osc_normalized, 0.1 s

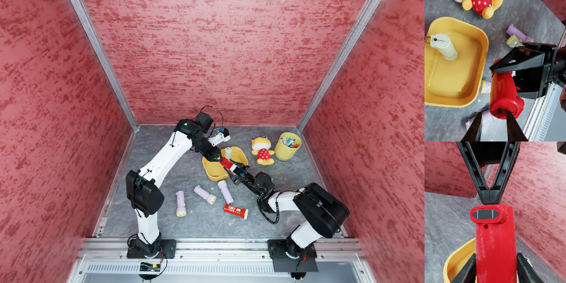R 318 -31 187, 69 73 3, 64 -62 45, 39. L 320 19 243, 2 -57 -82, -81 -49 32, 23. Camera -114 61 901, 63 -2 -78, 0 -100 2

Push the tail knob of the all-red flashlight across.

[-0.002, 0.007, 0.010, 0.002, -0.004, 0.003, 1.00, -0.002, -0.013, -0.018, 0.000, 0.007, 0.006, 0.49]
